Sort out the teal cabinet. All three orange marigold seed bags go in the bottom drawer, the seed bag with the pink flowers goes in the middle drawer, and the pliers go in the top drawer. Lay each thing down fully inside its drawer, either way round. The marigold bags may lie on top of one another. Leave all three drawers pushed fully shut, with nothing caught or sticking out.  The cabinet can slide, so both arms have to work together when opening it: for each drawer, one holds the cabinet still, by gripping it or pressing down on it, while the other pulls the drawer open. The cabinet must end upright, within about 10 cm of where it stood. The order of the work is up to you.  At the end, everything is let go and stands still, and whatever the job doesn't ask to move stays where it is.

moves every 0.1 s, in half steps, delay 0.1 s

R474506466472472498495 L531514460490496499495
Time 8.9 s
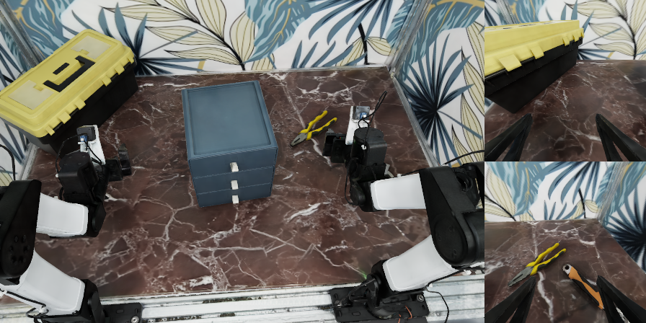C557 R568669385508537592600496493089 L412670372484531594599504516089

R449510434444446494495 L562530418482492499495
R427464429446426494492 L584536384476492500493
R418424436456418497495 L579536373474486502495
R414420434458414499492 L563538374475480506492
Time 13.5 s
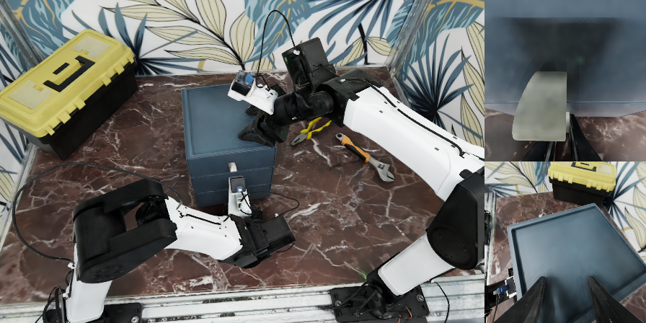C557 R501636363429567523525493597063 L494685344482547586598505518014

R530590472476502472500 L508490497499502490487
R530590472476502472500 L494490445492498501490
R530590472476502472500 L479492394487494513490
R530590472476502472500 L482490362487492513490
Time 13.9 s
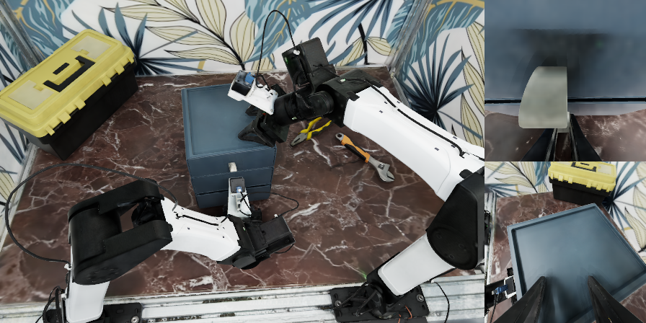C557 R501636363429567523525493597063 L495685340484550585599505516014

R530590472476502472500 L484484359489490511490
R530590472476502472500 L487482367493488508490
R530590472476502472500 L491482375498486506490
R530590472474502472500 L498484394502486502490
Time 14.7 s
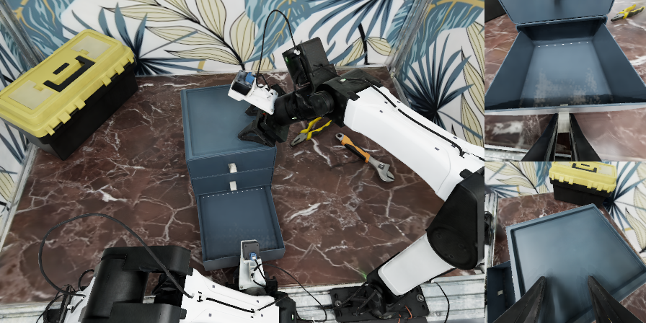C557 R501636363428566522524494597063 L501685303485558580599507514014

R530588476478504472500 L508492495505492486531
R530586476478504472500 L506492494505494490524
R532588478478504472500 L506492494504498496500
R532588478478504472500 L504494496
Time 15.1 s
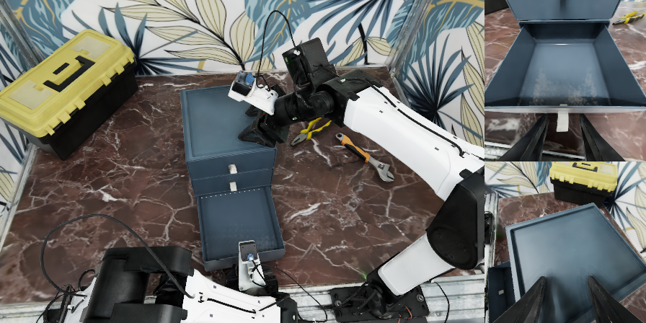C557 R501636363428566521524494597063 L502685303485559580598501518043

R530588478478504472500 L502494496
R530588476478504472500 L494444504513512509500
R530588476478504472500 L485396513523520516500
R530588478478504472500 L493384542526520508500
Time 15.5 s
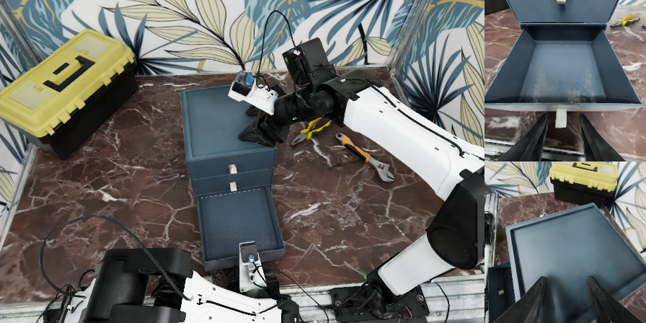C557 R501636363428566521524494597063 L502682302486557581599500517043

R530588478478504472500 L501392570522516500500
R530588478478504472500 L500432608516506497500
R530588478478504472500 L500464638512498497500
R530586478478504472500 L497478652508494499500
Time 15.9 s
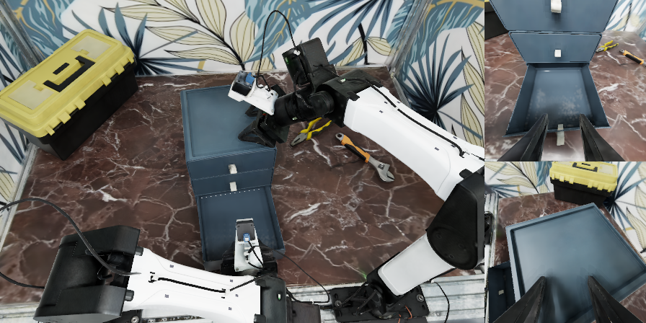C557 R501636363428566521524494597063 L501667312492551586599496512043

R532588478478504472500 L497478650508496501500
R530588478478504472500 L499482622508500503500
R530588478478504472500 L497490596506504502500
R530588476478504472500 L501498574506506504500
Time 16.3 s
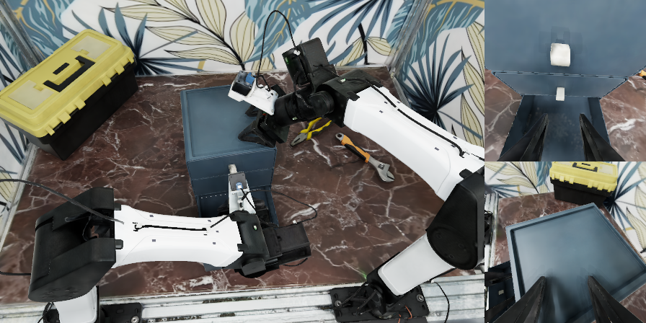C557 R501636363428566521524494597063 L497664335485550585598496520043

R530588478478504472500 L501502564504508502500
R530588478478504472500 L499504542502506504500
R530588478478504472500 L492506522500504506500
R530588478478504472500 L497502508498504504489
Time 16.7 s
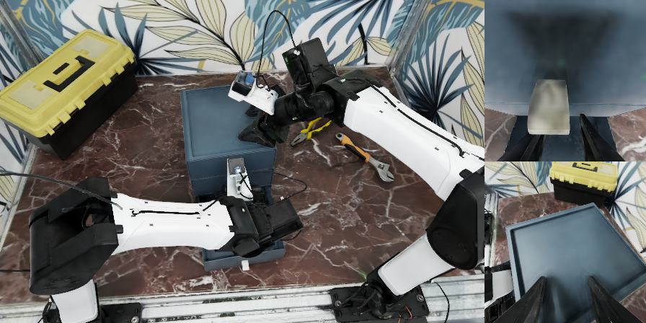C557 R501636363428566521524494597063 L495665343484548586598500519043

R530588478478504472500 L500502504498502500489
R530588478478504472500 L502500504500502498493
R530588478478504472500 L504500504
R530588478478504472500 L502500504
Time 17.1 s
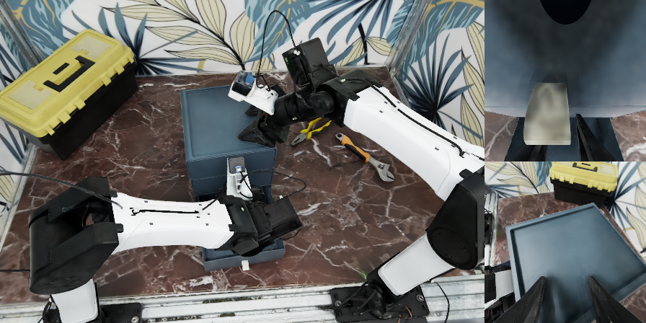C557 R501636363428566521524494597063 L495665343483548586598502518032

R530588478478504472500 L502500504
R530588478478504472500 L504500502500502496468
R530588478478504472500 L504500502500500496468
R530588478478504472500 L504502502500500496487
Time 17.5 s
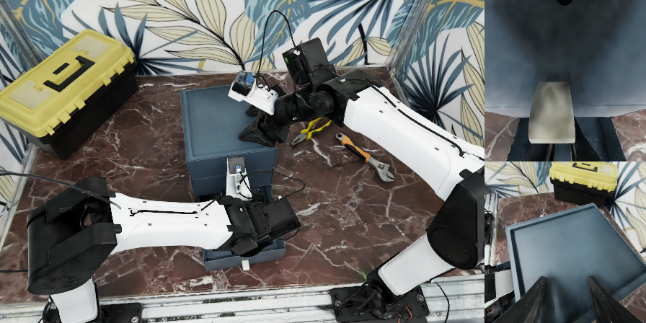C557 R501636363428566522524494597063 L495665343484548586598503517013

R530588478478504472500 L506502504500500496488
R530588476478504472500 L506500504500500496488
R532588478478504472500 L506500502500500496488
R532588478478504472500 L491502451494498506490
R530588478478504472500 L477504400485496517490
R530588476478504472500 L483500366485494515490
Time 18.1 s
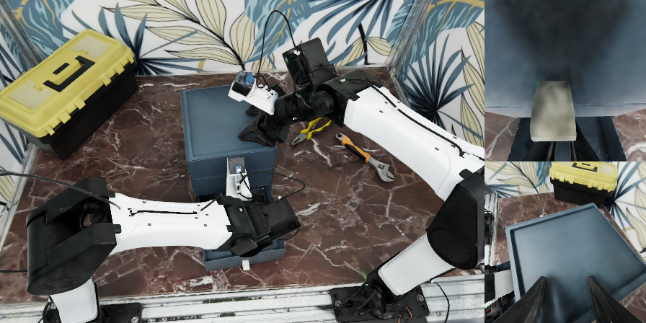C557 R501636363428566522524494597063 L495665341484549586599504516013

R530588476478504472500 L488496353485492513490
R532588478478504470500 L494494357487490509490
R532588478478504470500 L498492360490488505490
R532588478478504470500 L503494374492490501490
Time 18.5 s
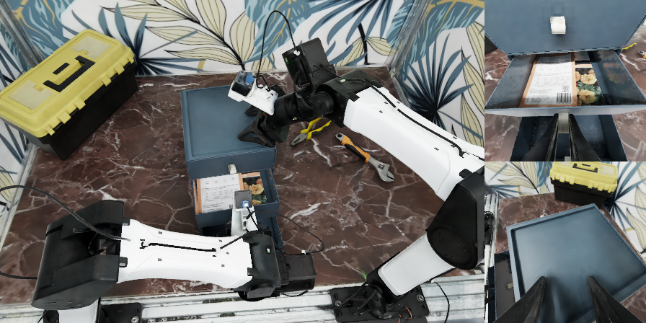C557 R501636363428566521524494597063 L498665320484554583599506515012

R532588478478506470500 L508494390496492500490
R532588478478506470500 L513496433500494494490
R534588478478506470500 L517500465501494490490
R533588480478506470500 L513500487503496490490
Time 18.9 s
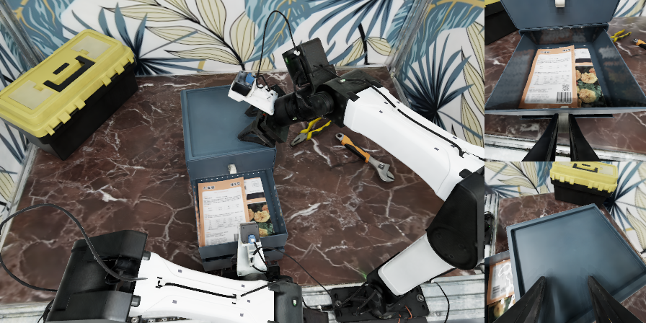C557 R501636363428566521524494597063 L501665304484557580599505515012

R533588480478506470500 L513500491503496490490
R534588478478506470500 L513500491503496490490
R534588478478506470500 L513500493503496490490
R534588478478506470500 L513500491503496490490
R534588478478506470500 L513500491503496490490
R534588478478506470500 L513500493503496490490
R534588478478506470500 L510500497503496490490
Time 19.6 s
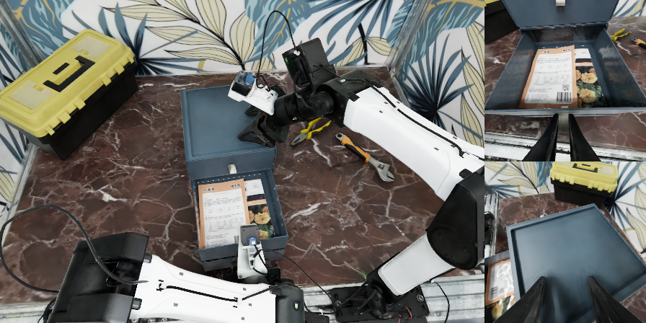C557 R501636363428566521524494597063 L501665303484557580599505516012

R534588478478506470500 L510500501503496492490
R534588478478506470500 L508500501503496492490
R534588478478506470500 L506500502502498494490
R534588478478506470500 L504500502502498494490
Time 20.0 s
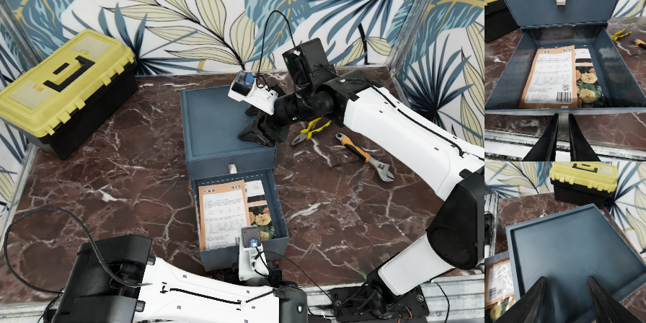C557 R501636363428566522524494597063 L501665303484557580598505517012

R534588478478506470500 L504500502502498494490
R534588478478506470500 L504500502502498494490
R534588478478506470500 L504500502502498494490
R534588478478506470500 L504500502502498494490
R534588478478506470500 L504500502502498494490
R534588478478506470500 L504500502502498494490
R534588478478506470500 L504500502502498494490
R534588478478506470500 L504500502502498494490
R534588478478506470500 L504500502502498494490
R534588478478506470500 L504500502502498494490
R534588478478506470500 L504500502502498494490
R534588478478506470500 L504500502502498494490
R534588478478506470500 L504500502502498494490
R534588478478506470500 L504500502502498494524
R534588478478506470500 L504500502502498494524
R534588478478506470500 L498500500500500500520
R534588478476506470500 L478498498497502518500
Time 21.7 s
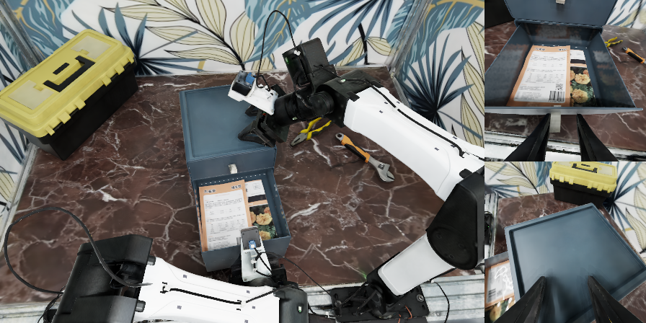C557 R501636363428566522524494597063 L505666303489557581598492519035

R534588476476506470500 L474498498496504524500
R534588476476506472500 L474498498496506526500
R534588476476504472500 L474498498496506526500
R534588476476504470500 L463446491484518531500
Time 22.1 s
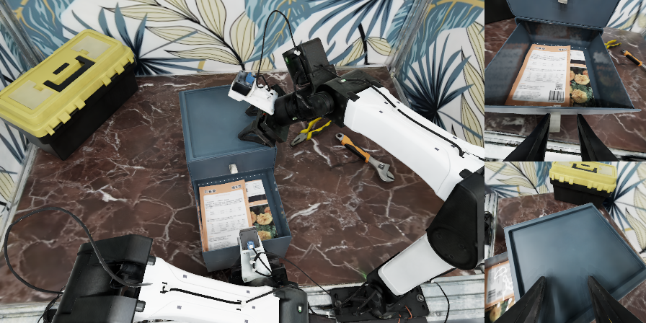C557 R501636363428566522524494597063 L506666303489557581597489520036

R532588476476504472500 L453394487471528536500
R530588474476504472500 L459386513455532513500
R530588474476504472500 L473400544445530490500
R530588474476504472500 L450454585439522488495
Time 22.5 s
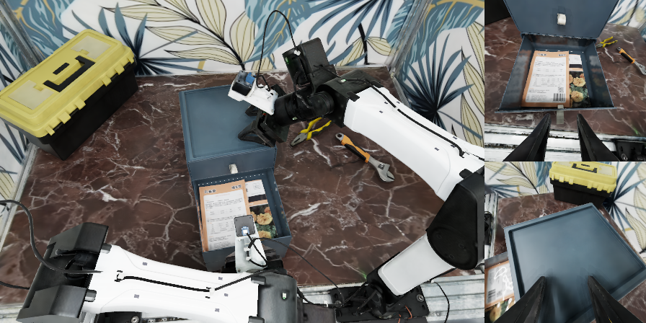C557 R501636363428566522524494597063 L503653304496566575598487517036

R532588476476504470500 L439502604434520493495
R532588476476504472500 L444554578441524506500
R532588476476504472500 L460578549449528508500
R530588474476504472500 L487604513463534511500
